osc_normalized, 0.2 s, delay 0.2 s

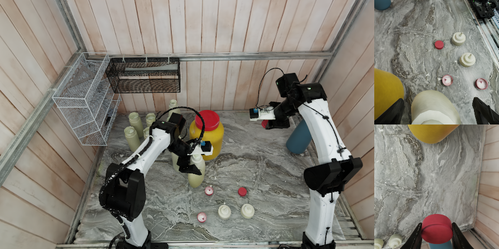R 432 -191 267, 30 21 -93, 95 1 31, 38. L 290 83 187, -12 -69 -72, -98 18 -2, 89. Camera -139 101 911, 66 4 -75, 3 -100 -3

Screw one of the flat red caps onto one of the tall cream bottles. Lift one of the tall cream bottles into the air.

[0.000, 0.000, 0.000, 0.000, 0.000, 0.000, 1.00, 0.039, 0.066, 0.191, -0.022, -0.040, 0.019, -0.92]
